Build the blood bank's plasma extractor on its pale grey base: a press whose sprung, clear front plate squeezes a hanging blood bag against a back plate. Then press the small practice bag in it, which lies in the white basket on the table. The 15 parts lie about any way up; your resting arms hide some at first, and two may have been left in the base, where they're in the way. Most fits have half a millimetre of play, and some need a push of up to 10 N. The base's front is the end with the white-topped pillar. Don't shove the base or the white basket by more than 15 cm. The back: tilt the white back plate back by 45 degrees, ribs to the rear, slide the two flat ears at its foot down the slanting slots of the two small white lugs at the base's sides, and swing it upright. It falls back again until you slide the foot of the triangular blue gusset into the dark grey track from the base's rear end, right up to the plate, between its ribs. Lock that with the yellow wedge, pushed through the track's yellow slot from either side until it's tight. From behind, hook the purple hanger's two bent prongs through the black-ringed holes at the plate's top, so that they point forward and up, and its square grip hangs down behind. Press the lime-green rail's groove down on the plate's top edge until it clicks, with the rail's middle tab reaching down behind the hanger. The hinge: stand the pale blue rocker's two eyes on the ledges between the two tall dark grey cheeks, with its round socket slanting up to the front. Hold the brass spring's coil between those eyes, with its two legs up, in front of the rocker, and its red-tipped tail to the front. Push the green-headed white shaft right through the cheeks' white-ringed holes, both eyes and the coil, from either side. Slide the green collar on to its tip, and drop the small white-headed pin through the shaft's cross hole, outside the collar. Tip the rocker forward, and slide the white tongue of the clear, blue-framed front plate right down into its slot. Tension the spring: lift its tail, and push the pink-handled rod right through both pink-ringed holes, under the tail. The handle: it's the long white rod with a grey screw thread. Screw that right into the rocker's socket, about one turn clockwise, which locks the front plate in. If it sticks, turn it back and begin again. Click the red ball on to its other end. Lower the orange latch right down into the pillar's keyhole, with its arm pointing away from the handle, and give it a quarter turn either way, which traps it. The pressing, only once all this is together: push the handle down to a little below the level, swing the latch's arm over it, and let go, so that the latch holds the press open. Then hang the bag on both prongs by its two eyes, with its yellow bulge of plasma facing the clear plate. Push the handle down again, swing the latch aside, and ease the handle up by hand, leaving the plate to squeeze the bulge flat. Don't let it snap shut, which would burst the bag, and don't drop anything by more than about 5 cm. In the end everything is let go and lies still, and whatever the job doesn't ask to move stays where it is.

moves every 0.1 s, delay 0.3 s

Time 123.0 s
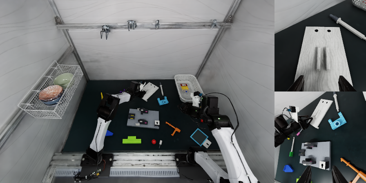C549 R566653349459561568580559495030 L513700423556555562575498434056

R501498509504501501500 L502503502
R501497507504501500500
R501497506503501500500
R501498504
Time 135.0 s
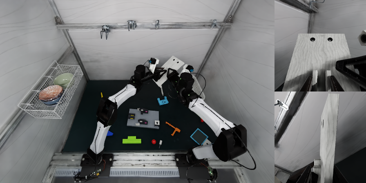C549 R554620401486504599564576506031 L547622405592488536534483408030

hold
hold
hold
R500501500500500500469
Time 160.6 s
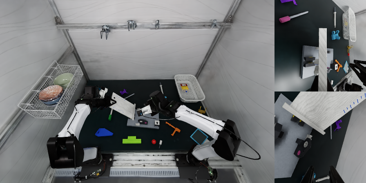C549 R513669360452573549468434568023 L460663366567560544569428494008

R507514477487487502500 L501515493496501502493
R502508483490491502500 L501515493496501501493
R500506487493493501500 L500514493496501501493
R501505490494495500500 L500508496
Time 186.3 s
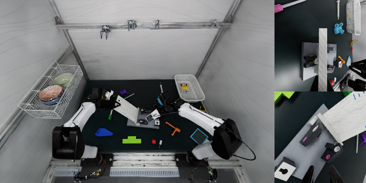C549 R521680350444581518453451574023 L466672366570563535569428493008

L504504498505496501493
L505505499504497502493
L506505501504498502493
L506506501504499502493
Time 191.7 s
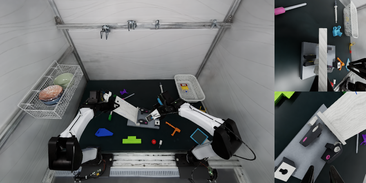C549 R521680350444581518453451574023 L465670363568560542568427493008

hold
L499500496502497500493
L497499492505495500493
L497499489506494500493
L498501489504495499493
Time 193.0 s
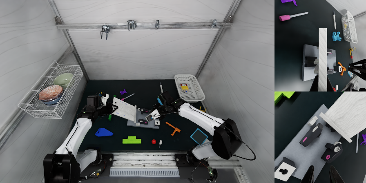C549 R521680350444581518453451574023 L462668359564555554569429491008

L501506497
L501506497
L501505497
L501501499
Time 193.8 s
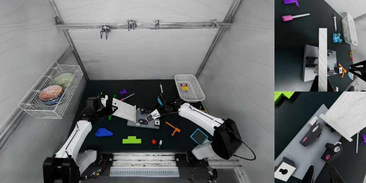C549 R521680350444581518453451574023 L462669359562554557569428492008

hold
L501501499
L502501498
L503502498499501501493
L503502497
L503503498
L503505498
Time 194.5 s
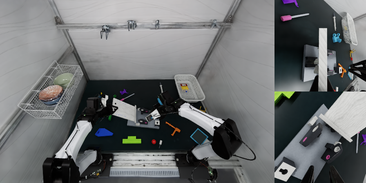C549 R521680350444581518453451574023 L462669358563554557569428491008

L504506498
L504506499
L504504500
L504504501
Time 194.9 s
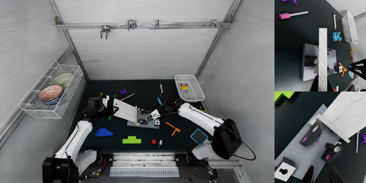C549 R521680350444581518453451574023 L464670358563554555570429491008

L502503498
L500501496
L499500493
L499501492
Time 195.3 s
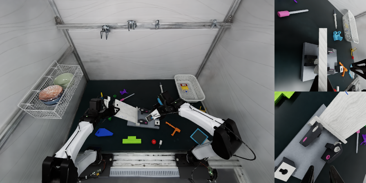C549 R521680350444581518453451574023 L465672357563555555570429491008

L500502495498501500493
L501504498496502500493
L502505501495503500493
L502505503494504500493
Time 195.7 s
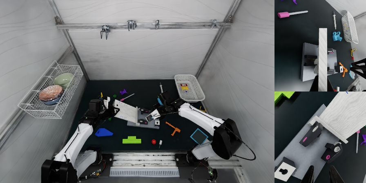C549 R521680350444581518453451574023 L465671356562553557570429490008

L503503503494505500493
L503502503495506500493
L504502502495506500493
L504502503494506500493
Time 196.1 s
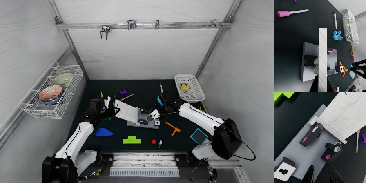C549 R521680350444581518453451574023 L466672357563555555570429491008

L504502503494506500493
L504502503494506500493
L504502503494506500493
L504502503494506500493
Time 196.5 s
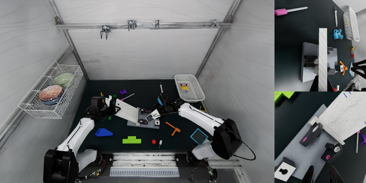C549 R521680350444581518453451574023 L466673359564556552570429491008

L504502501495505500493
L504503499496504500493
L504503498497503500493
L504504498498503500493
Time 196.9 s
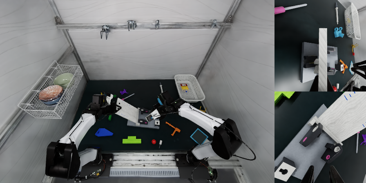C549 R521680350444581518453451574023 L468674362566559547570429491008

L503503499498502500493
L503503499498502500493
L502503499498502500493
L502503499498502500493
L502503499498502500493
L502503499498502500493
L502502498
L501501498
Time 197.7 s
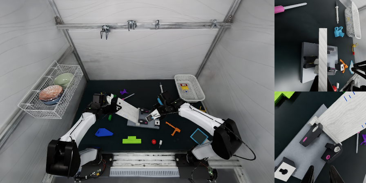C549 R521680350444581518453451574023 L468674362566560546570429491008

L501501497
L501501497
L500501497
L500501497
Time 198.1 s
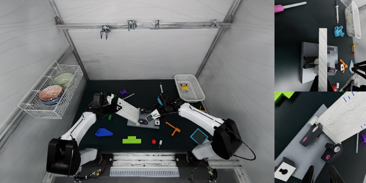C549 R521680350444581518453451574023 L468675362566560545570429491008

L500501497
L500501497
L500501497
L502503497
L503504498
L505506498
L506507498
L508509498
L508510498
L507509498
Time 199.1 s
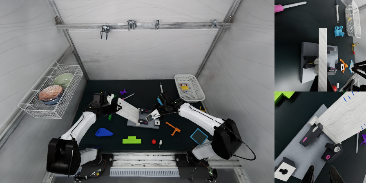C549 R521680350444581518453451574023 L468674362566560545570429491008

L506509498
L505509498
L504508498
L504508498
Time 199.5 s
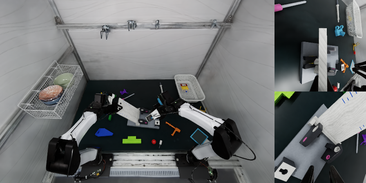C549 R521680350444581518453451574023 L470675362566561545571430491008

L504508498
L504507499
L503505499
L500500500500500500493
hold
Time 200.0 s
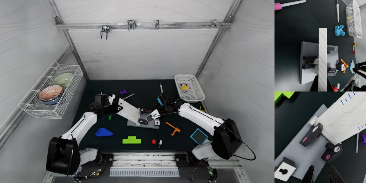C549 R521680350444581518453451574023 L470676362566560545570430491008

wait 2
L506495499501500505493
L512491498501500511493
L517486498502500516493
L518485497502500518493
L519486497503500519493
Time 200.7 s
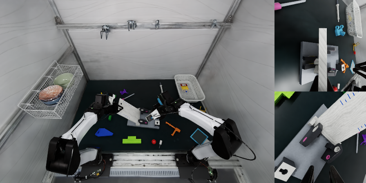C549 R521680350444581518453451574023 L471676362565561545572431491008

L519487496503500519493
L520489497503500519493
L520490497502501519493
L520492497502501519493
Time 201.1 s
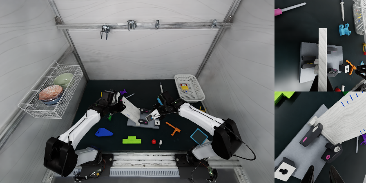C549 R521680350444581518453451574023 L477670361553571547583445490008

L520493497502501520493
L521494496502501520493
L521495496503501520493
L519497496503501519493
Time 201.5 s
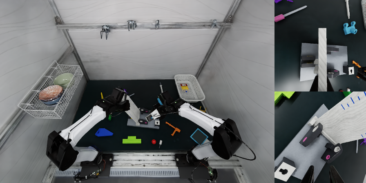C549 R521680350444581518453451574023 L484666360538578549592462489008

L516499496502501517493
L513500497501501515493
L506502497501500511493
L504502497500500510493
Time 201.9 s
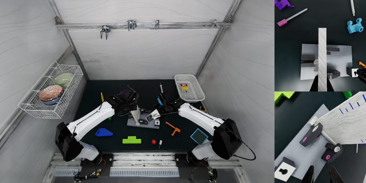C549 R521680350444581518453451574023 L490664360525582551597477488008

L504502497500500510493
L505502497500500511493
L505503496500500510493
L504503496500500510493
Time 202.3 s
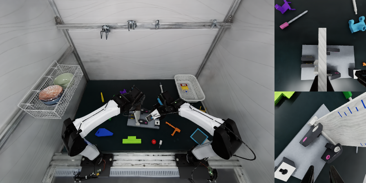C549 R521680350444581518453451574023 L494663359518583553598487487008

L503503497500500509493
L501503497500500508493
L498503497499500506493
L497503497499500505493
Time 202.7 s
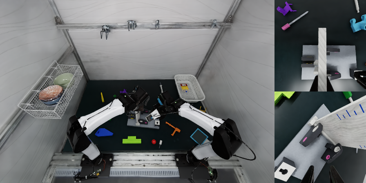C549 R521680350444581518453451574023 L498663359511584554599495487008

L496503497499500505493
L496504497499500505493
L496503497499500504493
L496503498499501504493
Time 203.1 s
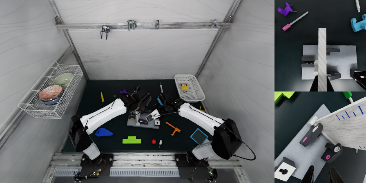C549 R521680350444581518453451574023 L498663359510584554599497487008

L496503498499501503493
L497503498499501503493
R499499484500494496500 L497503498499501503493
R497498469500489493500 L497503498500501503493
R499495446502479489500 L497503498500500503493
R503489430505472486500 L497503498499500503493
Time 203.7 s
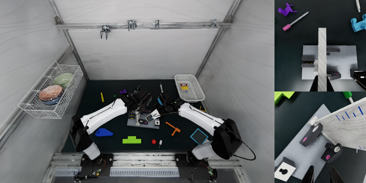C549 R521680350444581518453452574023 L499663359509584554599497487008

R514486425508468484500 L496503499499501503493
R524487425510467482500 L496503499499501503493
R534488435514467481500 L496503499
R539487442517467480500 L496503499
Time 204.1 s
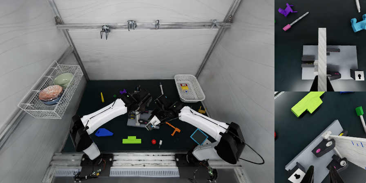C549 R518678334449585508434455561023 L499663359509584554599498487008

R539484463522472479500 L496503499
R536481481527477479500 L496503498
R520479511533489479500 L496503498
R507479532536500479500 L496503498
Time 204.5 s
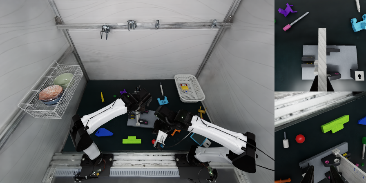C549 R524673312460591503412460526023 L499663359509584554599498487008

R489483548538510479500 L496503499
R477486555539516480500 L496503499
R467492554541518482500 L496503498
R461494552543517485500 L496503498
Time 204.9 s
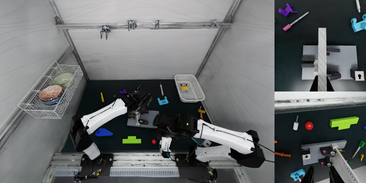C549 R527667310472594520404471503023 L499663359509584554599498487008

R456500545544514487500 L496503498
R452503541545510489500 L496503498
R457505535540506492500 L496503498
R463506532535502494500 L496503499
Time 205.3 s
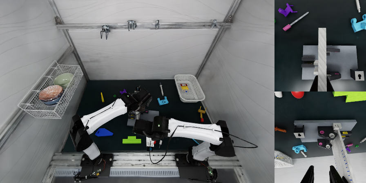C549 R514668325500582557401494509023 L499663359509584554599498487008

R477500528527501497500 L496503499
R486495524520500499500 L496503498
R493490517514500500500 L496503498
R497491511510500498500 L496503498
